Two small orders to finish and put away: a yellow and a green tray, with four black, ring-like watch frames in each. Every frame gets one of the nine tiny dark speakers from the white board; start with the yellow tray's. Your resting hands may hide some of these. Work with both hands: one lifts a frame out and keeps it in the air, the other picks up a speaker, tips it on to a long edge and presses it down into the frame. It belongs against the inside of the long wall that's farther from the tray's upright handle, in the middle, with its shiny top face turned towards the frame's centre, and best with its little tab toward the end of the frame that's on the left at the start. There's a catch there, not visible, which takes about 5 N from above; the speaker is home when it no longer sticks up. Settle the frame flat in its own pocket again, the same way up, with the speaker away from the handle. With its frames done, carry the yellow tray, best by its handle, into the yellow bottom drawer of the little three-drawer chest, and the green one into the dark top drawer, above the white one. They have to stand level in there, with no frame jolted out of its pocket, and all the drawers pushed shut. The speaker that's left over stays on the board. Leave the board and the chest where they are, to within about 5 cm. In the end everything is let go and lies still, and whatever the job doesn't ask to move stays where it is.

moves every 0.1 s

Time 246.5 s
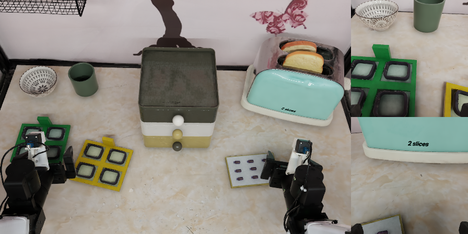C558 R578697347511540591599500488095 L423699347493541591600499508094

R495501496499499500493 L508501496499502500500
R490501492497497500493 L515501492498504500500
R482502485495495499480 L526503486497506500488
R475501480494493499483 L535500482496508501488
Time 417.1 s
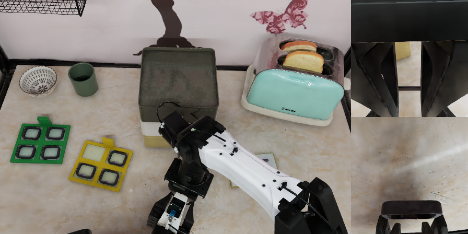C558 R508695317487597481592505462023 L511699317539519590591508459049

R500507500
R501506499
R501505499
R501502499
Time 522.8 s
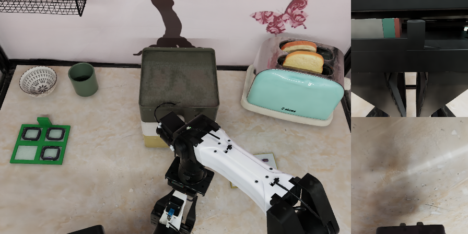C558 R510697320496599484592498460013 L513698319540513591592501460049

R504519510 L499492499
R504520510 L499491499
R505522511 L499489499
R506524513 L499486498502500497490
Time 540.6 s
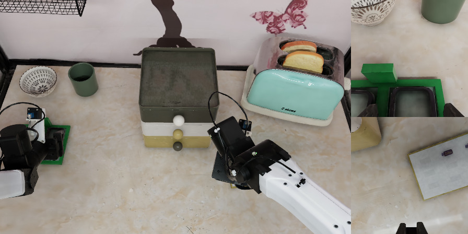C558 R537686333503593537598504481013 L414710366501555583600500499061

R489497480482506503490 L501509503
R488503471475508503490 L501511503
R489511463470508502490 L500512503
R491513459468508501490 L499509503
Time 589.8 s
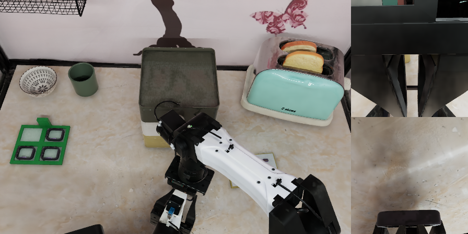C558 R510695320494599484592499462013 L512698319539514591592501461049

R500498499
R501497498
R502497498
R501496499
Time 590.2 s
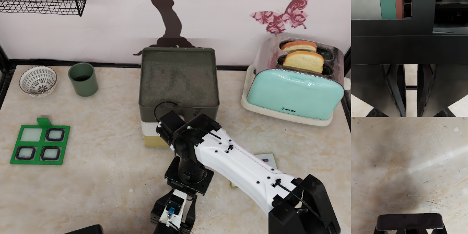C558 R510696320494599484592499462013 L512698319539514591592501461049

R501496499
R501495499
R501495499
R501496499
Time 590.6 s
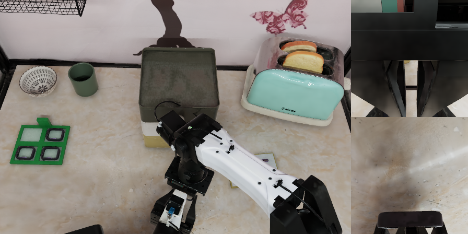C558 R510695320494599485592500461013 L512698319539514591592501461049

R501498499
hold
hold
hold
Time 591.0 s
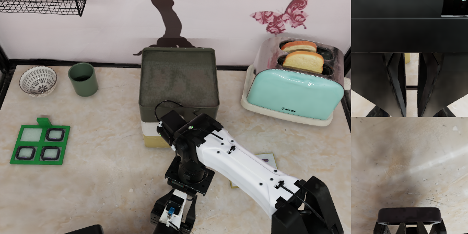C558 R510695319494599485592500462013 L512698319539514591592501461049

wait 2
R501501501
R501502501
R501503501
R502503502
R501503503
R501503504
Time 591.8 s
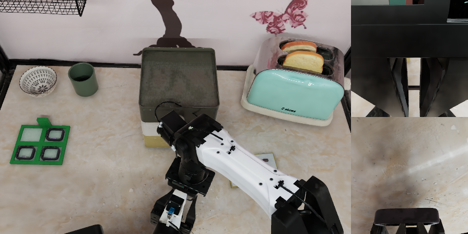C558 R510695319494599484592499462013 L512698319539514591592501461049

R501504504
R501504504
R501505505
R501506506
R501506506
R501507506
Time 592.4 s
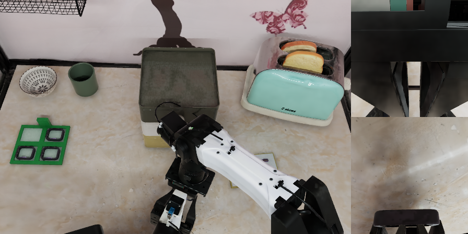C558 R510695319494599484592499462013 L512698319539514591592501460049

R501509506
R502511506
R502513507
R503515508
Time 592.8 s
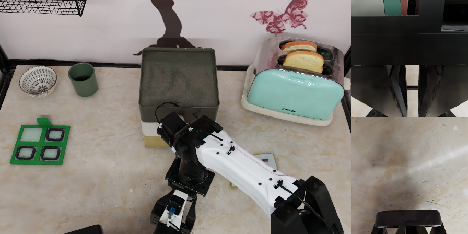C558 R510696319494599484592500462013 L513699319539515591592502460049

R503514508
R504516509 L500495500
R505517510 L500492500
R505518511 L500491500501500497490
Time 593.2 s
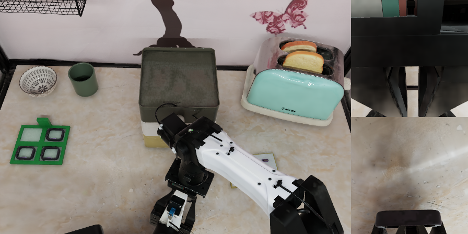C558 R510697319493598484592501462013 L512700319539517591592503460049

R506519512501499499490 L500488499502500497490
R507521514 L501485499502500496490
R508522514 L501484499502500496490
R509523516 L501481499503500495490
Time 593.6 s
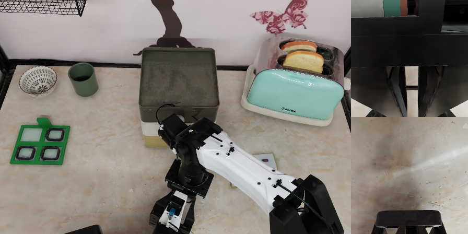C558 R509698319491598483593502463013 L512700318539518590591505460049

R510525517502500497490 L502479499503500494490
R511525518503501497490 L502477500504500493490
R512528519503501496490 L503475500504499493490
R513529520503501495490 L503472500504499492490
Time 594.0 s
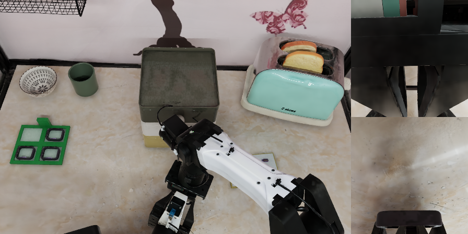C558 R509699318489598481593504463013 L511702318539520590591506459049

R514528521503501495490 L503469500505499490490
R515531523504501494490 L503467500505499489490
R516533524504501494490 L503465500506499489490
R516534525504501493490 L504464500506499488490
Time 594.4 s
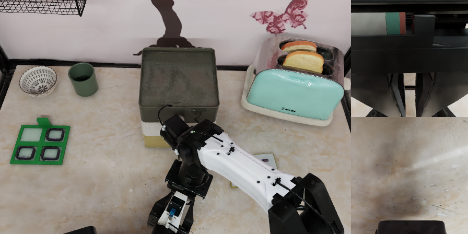C558 R508700319487597481593506463013 L511701318539521590591507459049

R500500500500500500490 L500500500500500500490
R500500500 L500500500
R500501502
R502501504
R501502504501501500514
R502502504501500500507
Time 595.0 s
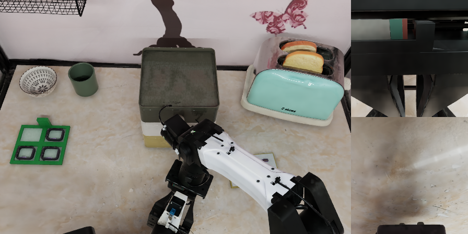C558 R508700319486597481593506463018 L511701317539521589591507458049

R502501504501500500509
R502499504
R502494503 L500501500
R502488503 L500503499
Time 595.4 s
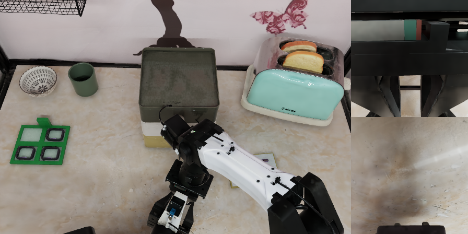C558 R508700319487597481593505462023 L511701317539521589591507458049

R502480504 L500506499
R503473506 L499509499
R504466508 L498514499
R505462509 L497521498498500504490
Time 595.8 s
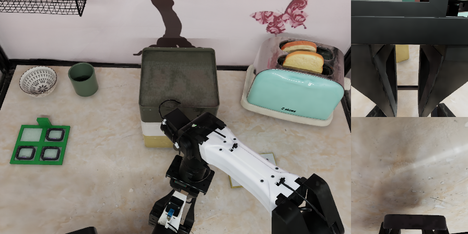C558 R509694320487597481593505463023 L512698318540517590591503459049

R508463510506498500500 L490522501497499505490
R510467510511497499500 L482520504496499506490
R511474509515496497500 L469518510495497506490
R509477512518495497500 L461515515493497505490
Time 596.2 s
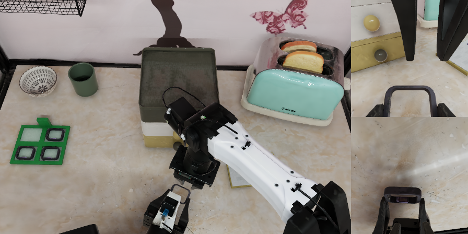C558 R512685323488599491593507464023 L506701319538519591592505461049

R508484512516495497500 L463509515494497503490
R504489512516494497500 L465505514494498502490
R502491513516494498500 L466508512493499503490
R502490514518494498500 L462511513492499504490
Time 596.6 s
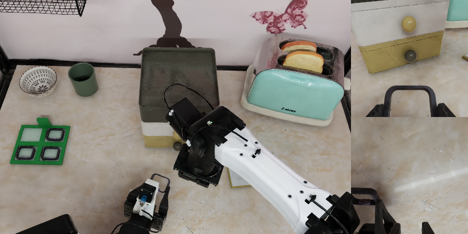C558 R514682324493600503595508469023 L493699325532520593594503467049

R501487516519494499500 L460513514491499504490
R501486517520494499500 L460514513490499504490
R500486519520494499500 L461516512490500504490
R500486519520495498500 L462516511489500505490
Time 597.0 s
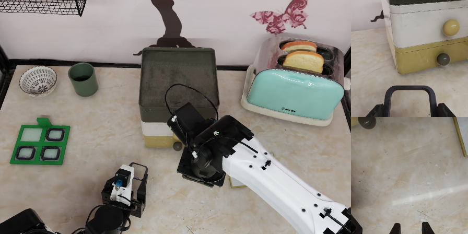C558 R516679325496598518596509475023 L479697332526523594596501473049

R499485519520495498500 L463517511489501505490
R499485519520495499500 L463517510489501505490
R498484519521494499500 L463519509488501505490
R498483520521494499500 L463520508488502505490
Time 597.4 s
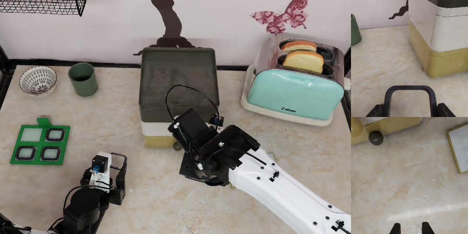C558 R518676328498595532598509481023 L465696338520527594598500479049

R496483521521494499500 L464519508488502504490
R495483522521495499500 L465519508488502503490
R494483522521495499500 L466518509487502503490
R493482521522495499500 L468516511488502502490
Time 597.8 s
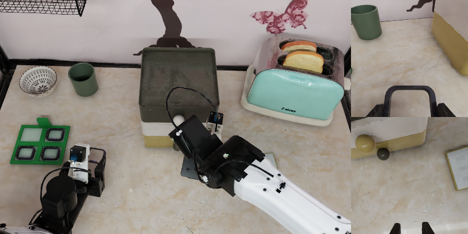C558 R518674330499589546599508487023 L450698343515533593599501484049

R492482521522495499500 L468512513489502502490
R492481521522495499500 L468511514490502501490
R491480522522495500500 L467511513489502501490
R490480522522495500507 L467510513489502500490
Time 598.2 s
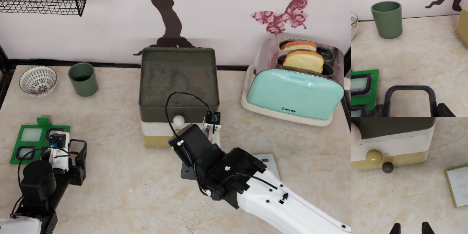C558 R518673333499580559600506494025 L436697349510537592599501489049

R489480522523495500507 L468511513489502500490
R487479522523495500500 L468512512489501499490
R486479522523496500506 L468515512488501499490
R485478522523496501506 L467519512487501499490
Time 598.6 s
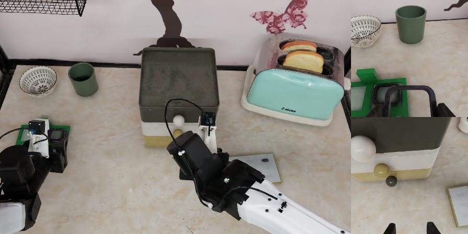C558 R517673336498570571600503500034 L423694355506539592600502493049

R485477521523496501500 L466521512487501498490
R485477521523496502505 L466521511487500498490
R483475521523496502505 L466520511487500497490
R483475521524496502500 L466520512487500497490
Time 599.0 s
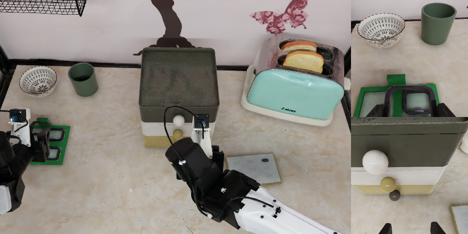C558 R514672339496559581600500505040 L410694361501544590600502498049

R481474522524495502505 L466521512487500497490
R480477522523496502500 L470523509487500497490
R481478521522496502500 L476524506487500496490
R481484519519497502500 L486530503489501496490
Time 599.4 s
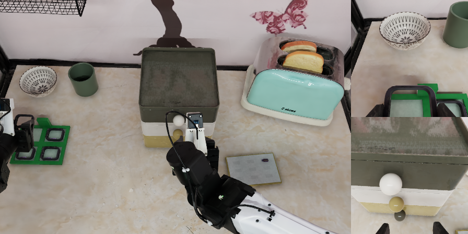C558 R511669343493544590600497510044 L398694366497548588600503502049

R482490516515497501500 L493534501490502495490
R483491515513498502500 L497537499492503495490
R485491512511498502500 L498532499493503496490
R489492509509499503500 L498521500496503497490
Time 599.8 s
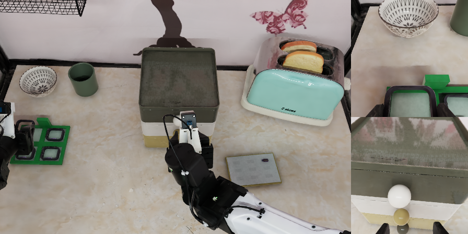C558 R508669346491536593599495512044 L397702365498553585600501501049

R489495508507499503500 L499516502497502497490
R489498507505500503500 L500515502498502497490
R488500508504500502500 L500518502497502497490
R488501508504500502500 L501521501497502497490
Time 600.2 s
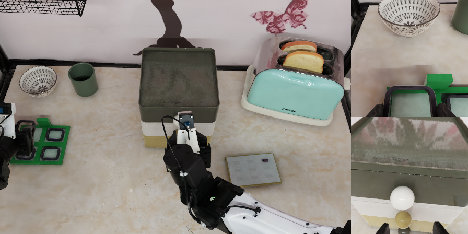C558 R507670347491535593599494512044 L396703366498553585600502501049

R488498508504500503500 L501521501497502497490
R488493507505500504500 L501518500497502497490
R489490507505500504500 L501515499497502497490
R490488507505500505500 L502513499497502497490
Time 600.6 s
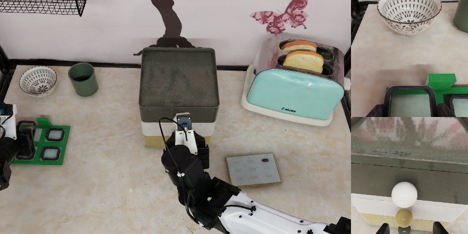C558 R507672347492536593599493512044 L396705367498552585600502501049

R490489507505500504500 L502514498496502497490
R490489507505500504500 L502515498496502497490
R490489507505500505500 L502515497496502496490
R491489506504499504500 L502513498496502497490
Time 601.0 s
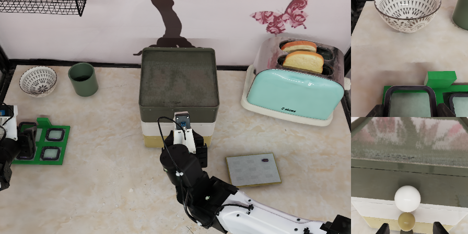C558 R505672348491534594599495511044 L396707366499553585600501500049

R494490504504500503500 L501508498497501498490
R497493502502500502500 L501503499
R498498501
hold
